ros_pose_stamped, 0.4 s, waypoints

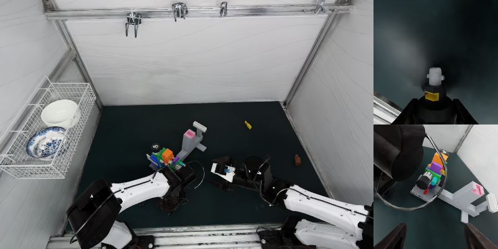R 220 -30 169, 46 80 -37, 87 -33 37, 75. L 138 135 34, -1 2 -100, 76 -66 -2, 48. Camera -129 82 875, 64 -2 -77, -4 -100 -1
right_pose: {position: {x: 0.2202, y: -0.0304, z: 0.1690}, orientation: {x: -0.619, y: -0.551, z: -0.531, w: 0.177}}
right_gripper: {position: 0.0747}
left_pose: {position: {x: 0.1376, y: 0.1350, z: 0.0339}, orientation: {x: -0.910, y: -0.415, z: 0.001, w: 0.009}}
left_gripper: {position: 0.0479}

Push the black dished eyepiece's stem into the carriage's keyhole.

right_pose: {position: {x: 0.2202, y: -0.0304, z: 0.1691}, orientation: {x: -0.620, y: -0.550, z: -0.531, w: 0.178}}
right_gripper: {position: 0.0753}
left_pose: {position: {x: 0.1727, y: 0.1616, z: 0.1477}, orientation: {x: -0.971, y: -0.216, z: -0.099, w: -0.017}}
left_gripper: {position: 0.0348}
